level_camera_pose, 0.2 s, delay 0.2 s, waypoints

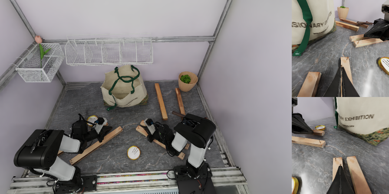R 5 795 400, -72 34 60, 64 0 77, 0. L -212 792 392, 74 38 56, 62 -7 -78, 0. Camera 855, 1 77 64, 100 -2 0
R501699350428534560564500577000 L447698348574538556562493422000

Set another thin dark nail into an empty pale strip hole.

R501699350428535559563500577000 L450699348576534555559499419000
